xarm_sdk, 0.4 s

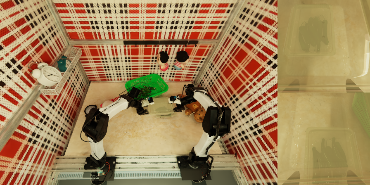R 349 -197 139, 2 71 -71, 100 5 8, 66. L 331 -16 136, 5 -72 -69, -100 -7 -1, 66. Camera -118 59 880, 64 -1 -77, -1 -100 1
right.set_servo_cartesian([349.0, -197.2, 139.4, 173.7, -44.7, 97.3])
right.set_gripper_position(590)
left.set_servo_cartesian([331.3, -16.1, 136.0, -179.3, -46.5, -86.7])
left.set_gripper_position(588)

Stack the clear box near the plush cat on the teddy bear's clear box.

right.set_servo_cartesian([370.5, -244.3, 123.4, 180.2, -46.4, 89.6])
right.set_gripper_position(585)
left.set_servo_cartesian([368.2, -62.4, 118.4, -181.6, -45.3, -89.3])
left.set_gripper_position(587)
